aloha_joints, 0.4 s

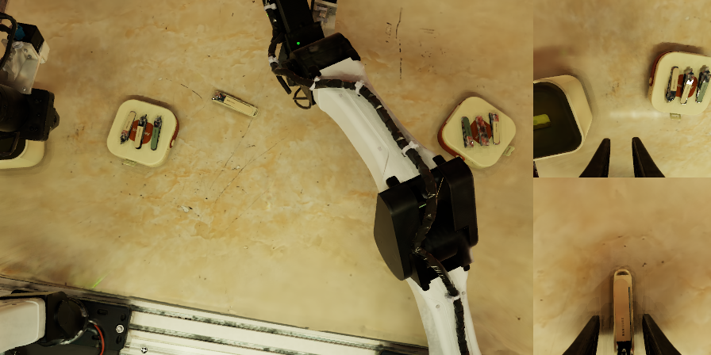R joints 34 147 124 -42 21 36, 522 -27 24, 52 -8 -85, -14 -99 1, 39. L joints 11 87 70 -62 2 11, 299 360 139, 18 0 -98, 0 -100 0, 19. Camera 150 0 767, 18 3 -98, 16 -99 0
[0.192, 1.523, 1.224, -1.080, 0.038, 0.186, 0.21, 0.593, 2.558, 2.160, -0.734, 0.367, 0.622, 0.44]

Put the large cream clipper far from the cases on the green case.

[0.192, 1.523, 1.224, -1.080, 0.038, 0.186, 0.22, 0.581, 2.585, 2.181, -0.725, 0.348, 0.603, 0.44]
